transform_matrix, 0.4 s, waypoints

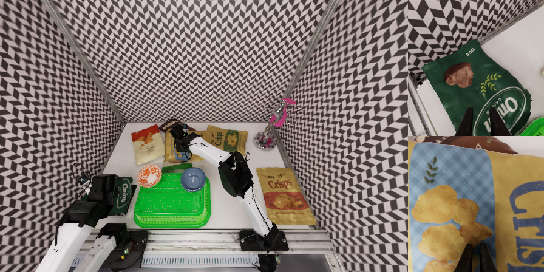R 451 62 101, 55 16 -82, 15 -98 -9, 7. L 167 401 148, 45 59 -67, 80 -60 0, 19. Camera -45 -55 793, 64 1 -77, 0 -100 -1
right matrix: 0.821 0.154 0.550 0.451 0.079 -0.984 0.158 0.062 0.566 -0.087 -0.820 0.101; gripper: 0.007
left matrix: 0.404 0.797 0.449 0.167 0.533 -0.603 0.593 0.401 0.743 0.000 -0.669 0.148; gripper: 0.019

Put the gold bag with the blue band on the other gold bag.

right matrix: 0.820 0.154 0.552 0.450 0.077 -0.984 0.161 0.063 0.568 -0.090 -0.818 0.102; gripper: 0.006
left matrix: 0.406 0.797 0.448 0.167 0.534 -0.605 0.591 0.401 0.742 -0.001 -0.670 0.148; gripper: 0.021
